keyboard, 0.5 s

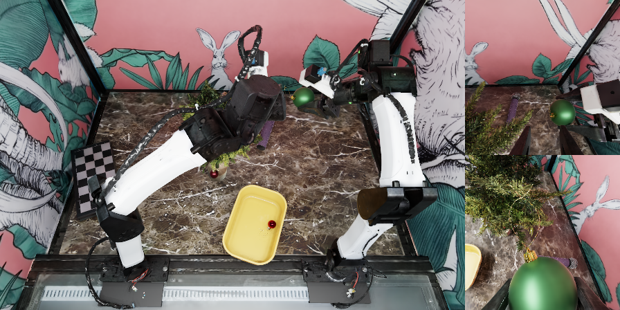R 205 557 532, -71 59 38, 24 -31 92, 57. L 103 471 478, 42 27 87, 88 -36 -32, 29. Camera 924, 2 85 53, 100 -2 0

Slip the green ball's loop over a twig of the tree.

R> a1 r3 w4 k1 e1 j1 x6 L> d12 f2 e1 l1 x1
